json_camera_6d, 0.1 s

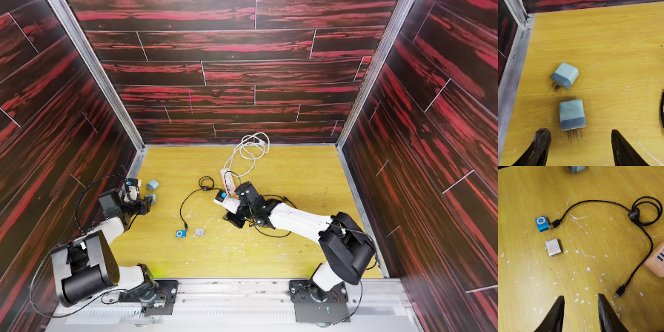R -85 189 828, -68 24 70, 37 -70 61, 34. L -455 139 913, 3 -25 97, 100 7 -2, 59. Camera 891, -1 -63 -78
{"right": {"position": [-0.085, 0.189, 0.828], "rotation": [-0.634, -0.672, -0.383, 0.374, -0.700, 0.608], "gripper": 0.034}, "left": {"position": [-0.455, 0.139, 0.913], "rotation": [0.068, -0.966, -0.251, 0.997, 0.074, -0.016], "gripper": 0.059}}

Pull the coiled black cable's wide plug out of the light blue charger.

{"right": {"position": [-0.059, 0.175, 0.818], "rotation": [-0.542, -0.764, -0.349, 0.570, -0.640, 0.515], "gripper": 0.034}, "left": {"position": [-0.429, 0.157, 0.884], "rotation": [0.174, -0.973, -0.152, 0.967, 0.199, -0.161], "gripper": 0.060}}
